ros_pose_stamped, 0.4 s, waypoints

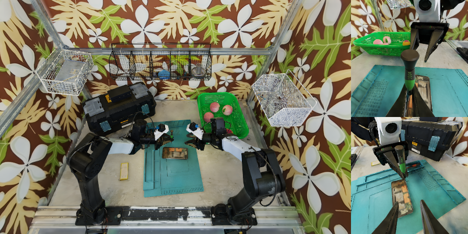R 337 -109 125, 26 83 -49, 95 -30 -1, 38. L 348 -19 114, 16 -95 -28, -99 -17 -1, 10. Camera -124 -43 886, 63 0 -78, 0 -100 0
right_pose: {position: {x: 0.3365, y: -0.1088, z: 0.1253}, orientation: {x: -0.697, y: -0.508, z: -0.405, w: 0.303}}
right_gripper: {position: 0.0380}
left_pose: {position: {x: 0.3478, y: -0.0186, z: 0.1138}, orientation: {x: 0.608, y: -0.519, z: 0.461, w: 0.385}}
left_gripper: {position: 0.0104}

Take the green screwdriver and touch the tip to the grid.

right_pose: {position: {x: 0.3406, y: -0.0689, z: 0.1553}, orientation: {x: -0.628, y: -0.527, z: -0.439, w: 0.367}}
right_gripper: {position: 0.0386}
left_pose: {position: {x: 0.3498, y: -0.0186, z: 0.1158}, orientation: {x: 0.612, y: -0.512, z: 0.461, w: 0.388}}
left_gripper: {position: 0.0000}
